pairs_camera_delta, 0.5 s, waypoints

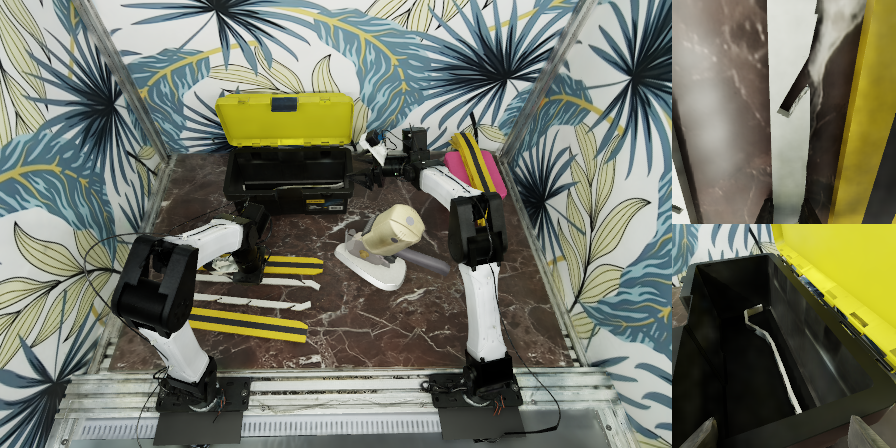R 51 -159 1013, -93 -5 37, 26 -77 57, 76. L -212 146 957, 0 56 83, 6 -83 56, 14. Camera 891, 1 -56 -83

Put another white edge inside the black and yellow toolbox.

R: position x=+1 y=+7 z=+10 rotation rx=-1.5 ry=+1.9 rz=-0.1 grip=+1 | L: position x=-5 y=-46 z=-100 rotation rx=-4.5 ry=-1.9 rz=+0.5 grip=-14
